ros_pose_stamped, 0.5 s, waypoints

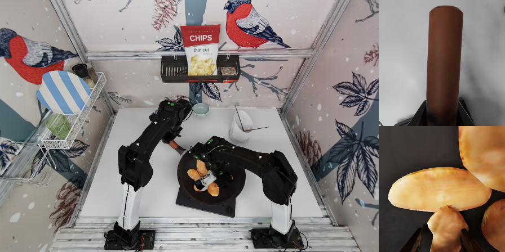R 209 -97 89, -15 -29 -94, 90 36 -25, 45. L 391 162 182, 19 29 -94, 80 -60 -2, 31. Camera -119 51 884, 64 0 -77, -1 -100 -1
right_pose: {position: {x: 0.2087, y: -0.0967, z: 0.0893}, orientation: {x: 0.539, y: 0.826, z: -0.166, w: 0.018}}
right_gripper: {position: 0.0446}
left_pose: {position: {x: 0.3912, y: 0.1623, z: 0.1824}, orientation: {x: -0.880, y: -0.442, z: -0.153, w: 0.086}}
left_gripper: {position: 0.0312}

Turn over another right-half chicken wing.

right_pose: {position: {x: 0.2093, y: -0.1031, z: 0.0800}, orientation: {x: 0.544, y: 0.822, z: -0.165, w: 0.021}}
right_gripper: {position: 0.0453}
left_pose: {position: {x: 0.3912, y: 0.1623, z: 0.1824}, orientation: {x: -0.880, y: -0.440, z: -0.155, w: 0.090}}
left_gripper: {position: 0.0245}
